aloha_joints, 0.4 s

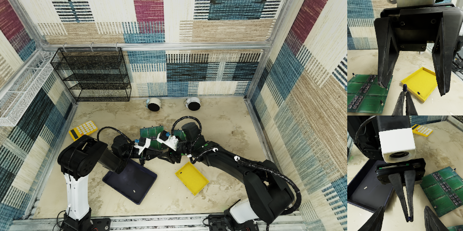R joints 33 83 47 -3 -37 -24, 270 -16 151, 19 84 -50, 97 -25 -5, 55. L joints -27 119 39 79 69 1, 277 -6 115, -9 -100 0, -100 9 1, 3. Camera -127 -61 884, 63 -1 -77, -3 -100 -1
[-0.466, 2.073, 0.685, 1.381, 1.198, 0.011, 0.03, 0.578, 1.450, 0.821, -0.057, -0.650, -0.421, 0.59]

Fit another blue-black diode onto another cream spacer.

[-0.466, 2.080, 0.685, 1.386, 1.198, 0.002, 0.00, 0.639, 1.446, 0.924, -0.267, -0.448, -0.428, 0.48]
